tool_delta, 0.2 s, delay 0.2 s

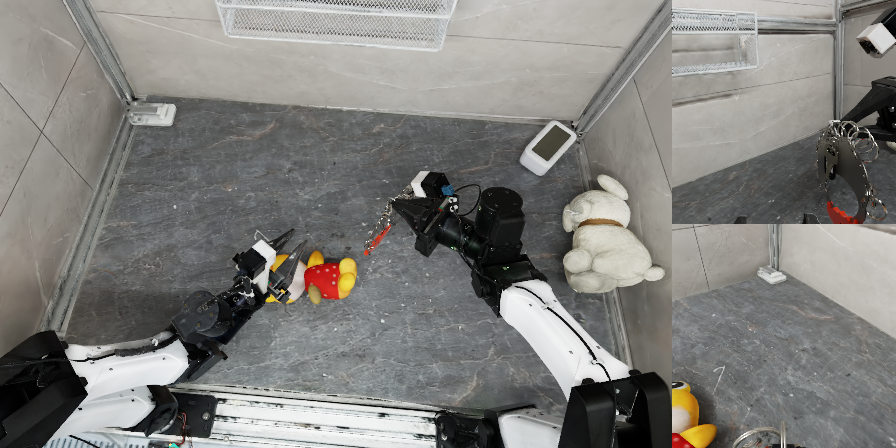R 121 696 393, -77 25 59, 61 1 79, 1. L -59 682 315, 65 -18 74, 76 9 -64, 27. Camera 924, 1 89 46, 100 -1 0

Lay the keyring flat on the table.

R454543489511498497499 L500500500500500500501
